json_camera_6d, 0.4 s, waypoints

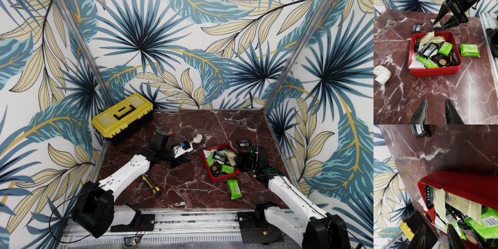R 272 177 871, -31 -12 94, -4 99 11, 27. L 5 168 790, 82 24 53, 18 76 -62, 22. Camera 895, 2 -62 -78
{"right": {"position": [0.272, 0.177, 0.871], "rotation": [0.951, 0.004, 0.309, -0.041, 0.993, 0.111], "gripper": 0.027}, "left": {"position": [0.005, 0.168, 0.790], "rotation": [0.550, -0.606, -0.575, 0.183, 0.759, -0.625], "gripper": 0.022}}

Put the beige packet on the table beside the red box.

{"right": {"position": [0.263, 0.171, 0.906], "rotation": [0.955, 0.017, 0.296, -0.059, 0.989, 0.135], "gripper": 0.027}, "left": {"position": [0.005, 0.167, 0.790], "rotation": [0.548, -0.606, -0.577, 0.182, 0.759, -0.625], "gripper": 0.022}}
